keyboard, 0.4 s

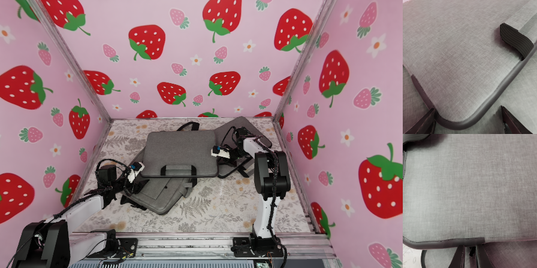R 82 823 471, -66 75 3, 3 -1 100, 15. L -311 808 386, 52 60 62, 71 10 -70, 71. Camera 879, -2 78 63, 100 2 0

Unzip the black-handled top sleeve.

R> d4 f1 w2 L> a15 r1 w2 x1
